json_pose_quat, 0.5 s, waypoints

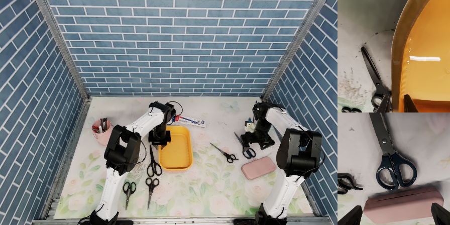R 332 -359 69, -19 -2 -98, 9 -100 0, 84. L 347 104 58, -15 3 -99, 1 -100 -4, 16. Camera -118 78 887, 64 -2 -77, -1 -100 2
{"right": {"position": [0.332, -0.359, 0.069], "rotation": [0.006, 0.995, 0.043, -0.094], "gripper": 0.084}, "left": {"position": [0.347, 0.104, 0.058], "rotation": [0.017, -0.997, -0.008, 0.074], "gripper": 0.016}}

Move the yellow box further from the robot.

{"left": {"position": [0.378, 0.093, 0.057], "rotation": [-0.001, -1.000, -0.012, 0.008], "gripper": 0.034}}
